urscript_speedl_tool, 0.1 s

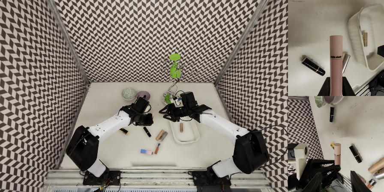R 115 706 427, -79 58 21, 56 81 -17, 49. L 38 750 396, 50 84 21, 86 -46 -21, 17. Camera 877, 0 78 63, 100 0 0

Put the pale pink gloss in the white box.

speedl(in_tool([0.000, 0.000, 0.000, 0.00, 0.00, 0.00]), a=5) # right
rq_move(122) # right
speedl(in_tool([0.001, 0.006, -0.005, -0.01, -0.01, 0.02]), a=5) # left
rq_move(255) # left
